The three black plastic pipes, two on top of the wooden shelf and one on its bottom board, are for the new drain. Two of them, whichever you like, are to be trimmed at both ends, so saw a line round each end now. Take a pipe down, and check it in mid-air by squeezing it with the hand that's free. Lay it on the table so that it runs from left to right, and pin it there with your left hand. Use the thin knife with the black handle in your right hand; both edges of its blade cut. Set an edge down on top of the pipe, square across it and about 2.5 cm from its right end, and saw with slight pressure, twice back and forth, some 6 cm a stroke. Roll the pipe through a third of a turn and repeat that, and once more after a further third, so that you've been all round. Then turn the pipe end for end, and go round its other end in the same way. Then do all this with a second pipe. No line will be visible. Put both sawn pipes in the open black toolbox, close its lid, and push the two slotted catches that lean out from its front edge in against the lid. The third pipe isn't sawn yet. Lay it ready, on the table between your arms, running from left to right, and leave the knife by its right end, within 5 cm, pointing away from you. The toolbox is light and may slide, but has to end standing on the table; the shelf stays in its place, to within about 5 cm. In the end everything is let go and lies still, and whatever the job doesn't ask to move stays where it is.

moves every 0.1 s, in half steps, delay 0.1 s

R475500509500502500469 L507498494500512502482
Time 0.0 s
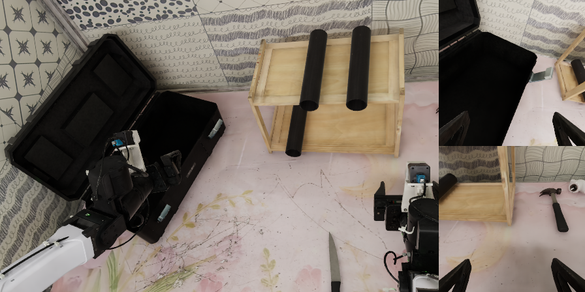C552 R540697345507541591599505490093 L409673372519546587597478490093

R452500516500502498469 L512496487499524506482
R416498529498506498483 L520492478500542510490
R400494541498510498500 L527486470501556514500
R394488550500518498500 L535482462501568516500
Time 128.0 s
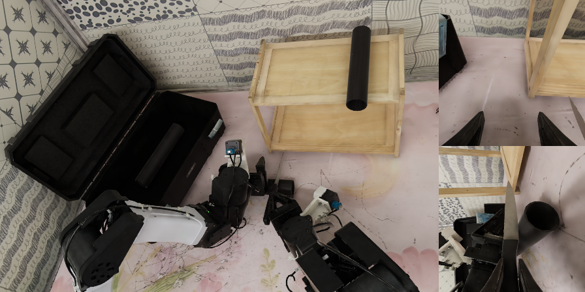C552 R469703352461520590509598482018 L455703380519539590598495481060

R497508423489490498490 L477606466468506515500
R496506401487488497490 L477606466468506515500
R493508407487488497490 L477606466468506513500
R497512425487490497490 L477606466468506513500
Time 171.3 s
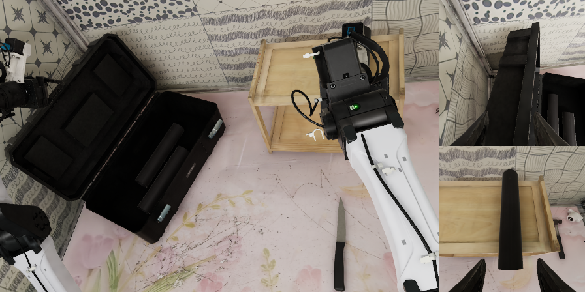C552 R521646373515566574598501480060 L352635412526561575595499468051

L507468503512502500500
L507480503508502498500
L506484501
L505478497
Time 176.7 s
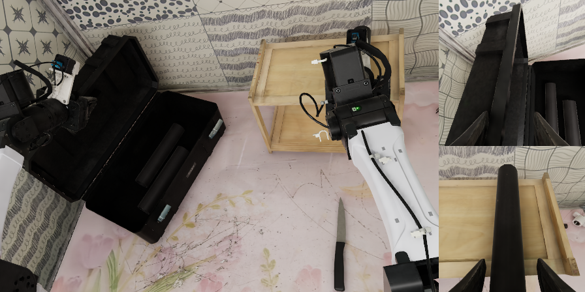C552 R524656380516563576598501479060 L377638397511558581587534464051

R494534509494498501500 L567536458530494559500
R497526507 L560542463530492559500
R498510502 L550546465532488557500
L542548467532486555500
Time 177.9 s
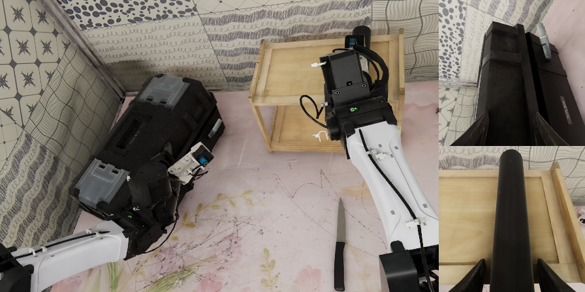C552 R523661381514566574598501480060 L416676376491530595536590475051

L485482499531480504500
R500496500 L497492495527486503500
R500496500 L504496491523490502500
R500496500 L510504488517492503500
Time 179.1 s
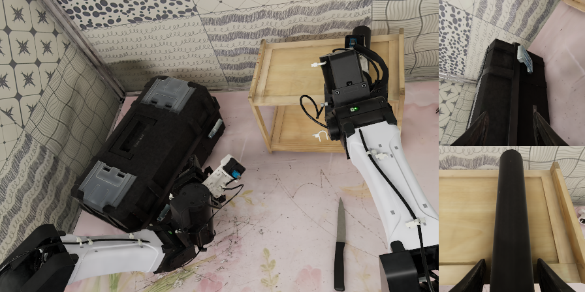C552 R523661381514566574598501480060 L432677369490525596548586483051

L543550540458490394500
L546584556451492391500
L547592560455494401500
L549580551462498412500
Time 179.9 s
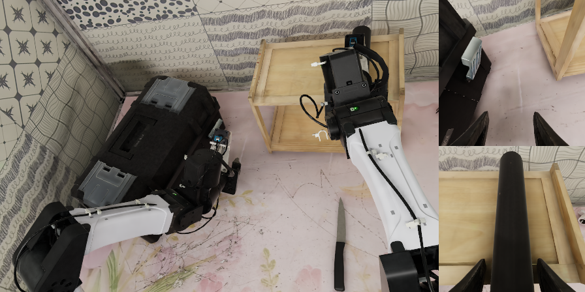C552 R523660381514565574598501480060 L443695379516556581593519468051

L509470514506496489500
L505472515507496493500
L503474514507496494500
L500482510505498497500
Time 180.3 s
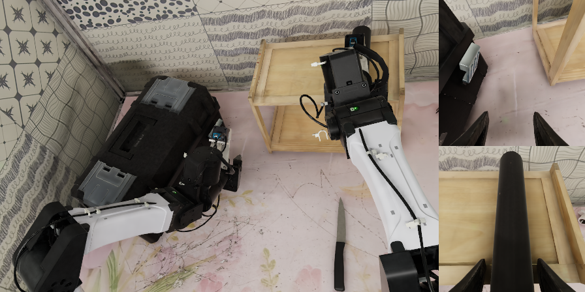C552 R523660381514566574598501480060 L444693380518555582594516469051

L497488507
L497490505
L496492503
L496492503
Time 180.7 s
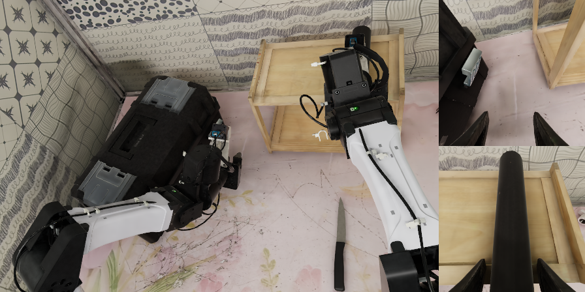C552 R523660381514566574598501480060 L444692381518554582594515469051

L498492502
L496494501
L498494500
L498496500
L498496500
L498496500
L498496500
hold
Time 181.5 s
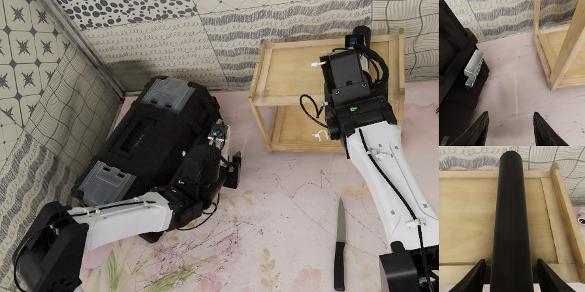C552 R523660381514566574598501480060 L444692381518553583594515470051

hold
hold
hold
hold
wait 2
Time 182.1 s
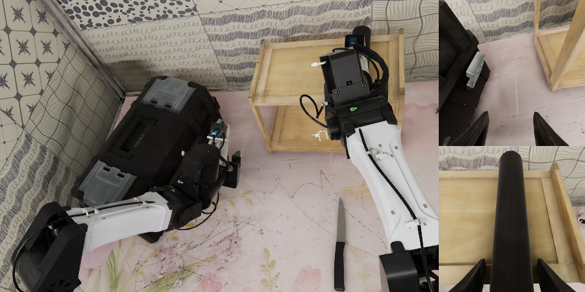C552 R523660381514566574598501480060 L444691381518553583594515470051

hold
R500500500500500500460
R500500500500500500460
R500500500500500500460
R500500500500500500464
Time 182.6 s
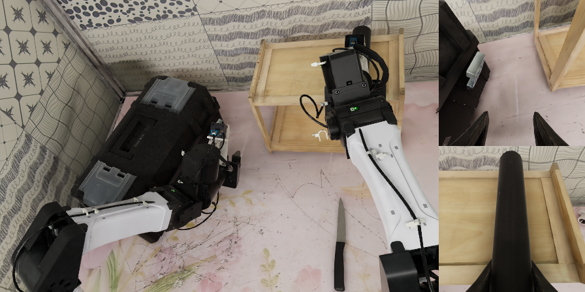C552 R523660381514566574598501480037 L444691381518553583594515470051

R500500500500500500464
R500500500500500500464
R501492494498500500490 L504502511503498504500
R502486489494500499490 L507504525506498507500
R498456480498498500490 L514506548510496510500
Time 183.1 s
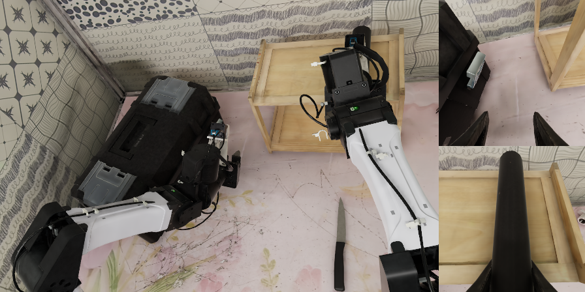C552 R523660381514566574598501480037 L444691382518552583594516470051

R493428475504498501490 L519516565511494514500
R482424442506490501490 L518532570509494516500
R473418409508484500490 L518536568508494517500
R460436375510474500490 L512528559505496513500
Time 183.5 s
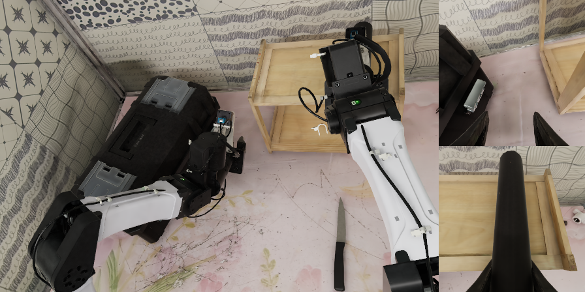C552 R523653377514567573598500481037 L447689391513547587594521474051

R449466357508466500490 L507520554502498510500
R442500357502460502490 L492512540500500508500
R438516368502458502490 L482510530497500507500
R432526387504450501490 L472514524495500507500
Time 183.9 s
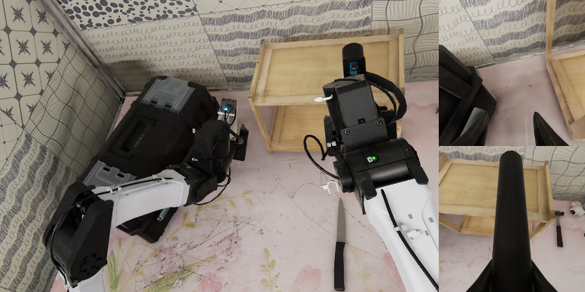C552 R518647353504565576600501494037 L448688398511544589594525476051

R426534399504440501490 L464510526493500504500
R423552432508424500490 L461506528489498496500
R420568457510410500490 L461500528485498489500
R420594477508398498490 L466496525482498481500
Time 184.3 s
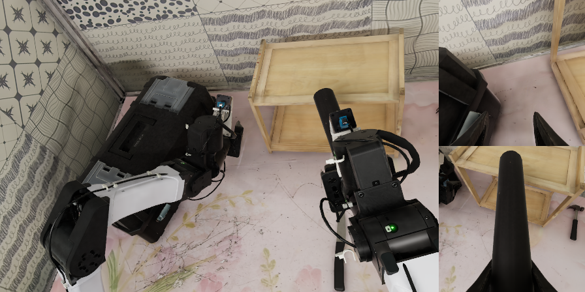C552 R510655337484566573598501520037 L444688402513545588593524474051

R423608485508392498490 L472490522480498471500
R421612483509388502490 L475490519480498471500
R418622478505386505490 L475490517482496473500
R415622474506386507490 L477492515485496478500
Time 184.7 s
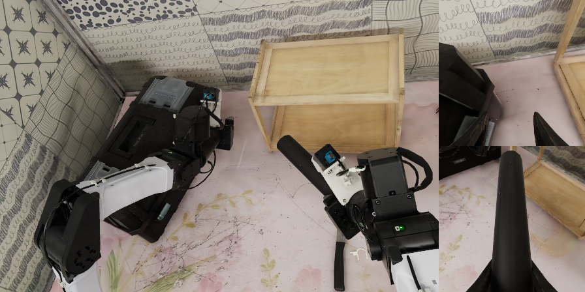C552 R502674334456570556579502561037 L441687405518551584595512472051

R415622472508388509490 L478494513489496484500
R417616472508400511490 L481496508492496489500
R421610473507412513490 L483498508494496493500
R426580488515432513490 L485500505495496497500
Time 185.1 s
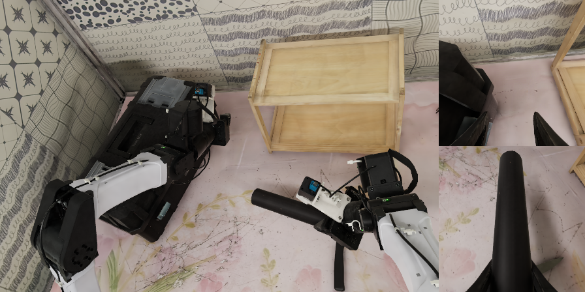C552 R493697332436573524543507590037 L439686406522553582596504472051

R427554503520448516490 L485500505
R442536504520468516490 L483500506
R456530503513480516490 L483500506
R470526492505488515490 L497500496498496502500
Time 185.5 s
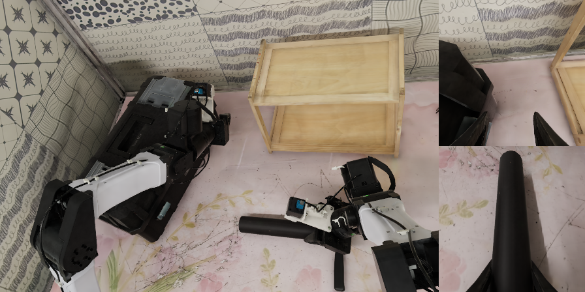C552 R485709333431571514521501598037 L439686406523553582596502472051

R479528478495490513490 L514500487501496504500
R481522469490492512490 L527500460500498510500
R483516467490492512490 L536498436499500515500
R485514466490492510524 L526502397490506520500
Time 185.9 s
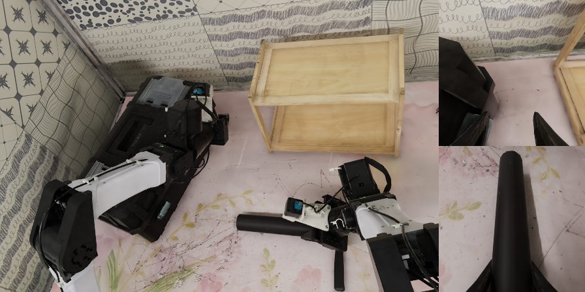C552 R484711335430570515520499598037 L439686405519554582597504474051

R485514466490492510524 L518512368482510524500
R487512464488492511522 L490524351473512528500
R486508462488492511500 L473532346468512531500
R495492456484492509500 L458542343464512534500
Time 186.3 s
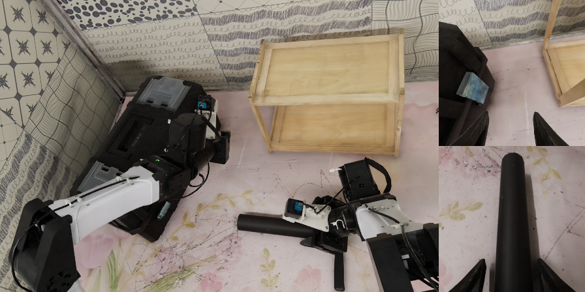C552 R484711334429569515520499598060 L439682388517560578595511470051

R502476449481492506500 L454546342462512536500
R519448443479492506500 L449554341461512539500
R532416447483492508500 L445556342459512541500
R554390456489494508500 L441562349461510541500
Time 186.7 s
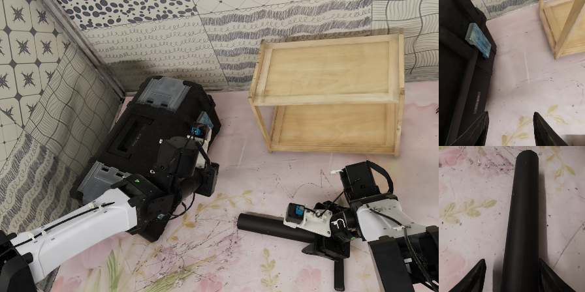C552 R485709329429570508517506598060 L432683367512572568591519464051

R565384458492494510500 L436566356464510542500
R561400469498496509500 L433568379470508541500
R553416479502496510500 L431566402475506540500
R524446479500496508500 L435552440482504532500
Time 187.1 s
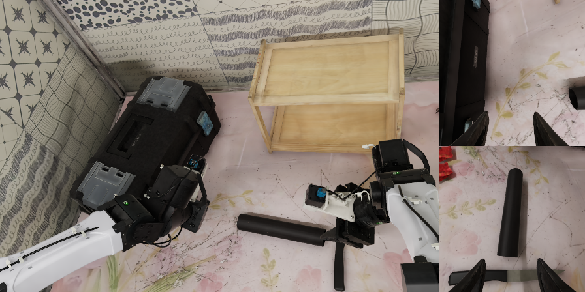C552 R498692330429570512519502598060 L423689348500583556585529457051

R505466476498494509500 L442538467489504525500
R492478473496494509500 L453520487491504518500
R489480478496496509500 L454508497495506513500
R490480482496498509500 L459504500494506509500
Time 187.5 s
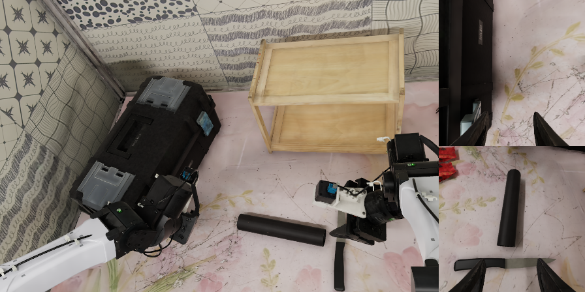C552 R500690330429570512518501598060 L416690346495584554584532457051

R489480484498498509500 L460502502492508510500
R491482487498498509500 L465506499486508503500
R494488491499498506500 L473508495480510494500
R497496495 L480510494476510484500
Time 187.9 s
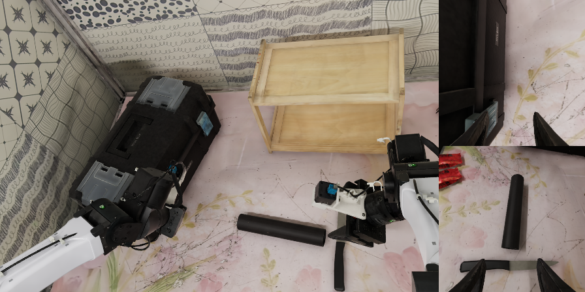C552 R499688328427567511517503599060 L410687349496584554585530458051

L489508494473512479500
L493508495476512480500
L497510496480512484500
L502510498485514489500
